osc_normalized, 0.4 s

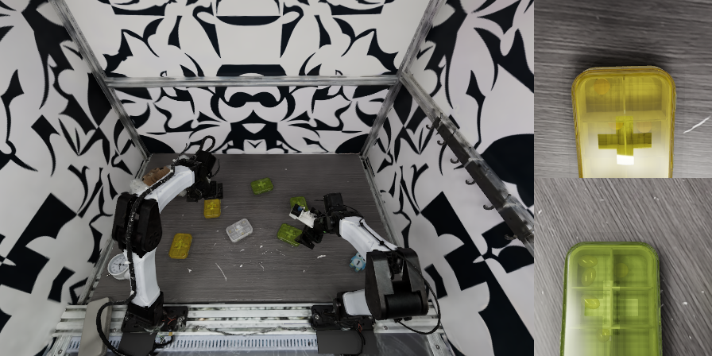R 283 -193 78, 27 53 -80, 90 -44 2, 90. L 421 184 88, 19 1 -98, 10 -99 1, 89. Camera -117 -53 893, 62 -1 -78, -1 -100 0

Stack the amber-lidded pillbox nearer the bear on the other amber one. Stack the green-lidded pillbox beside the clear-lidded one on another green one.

[0.001, -0.002, 0.002, 0.005, -0.002, 0.001, -1.00, 0.000, -0.004, -0.004, 0.000, 0.006, 0.001, -1.00]
